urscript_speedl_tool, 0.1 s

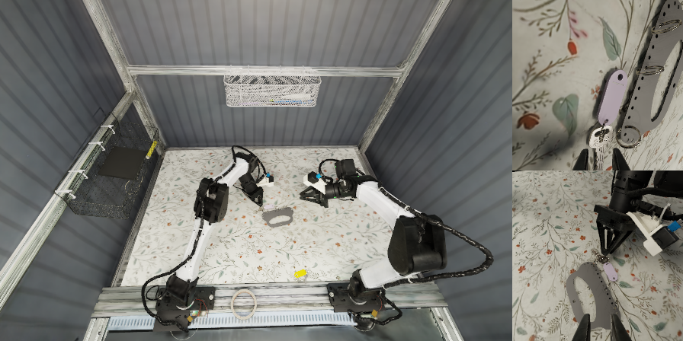R 191 703 441, -85 51 13, 16 1 99, 15. L 23 848 490, 42 83 -37, 46 -54 -70, 20. Camera 876, 1 78 63, 100 -1 0

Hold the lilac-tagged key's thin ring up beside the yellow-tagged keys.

speedl(in_tool([0.000, 0.000, 0.000, 0.00, 0.00, 0.00]), a=5) # right
rq_move(215) # right
speedl(in_tool([0.002, -0.001, 0.023, 0.03, -0.08, -0.01]), a=5) # left
rq_move(205) # left
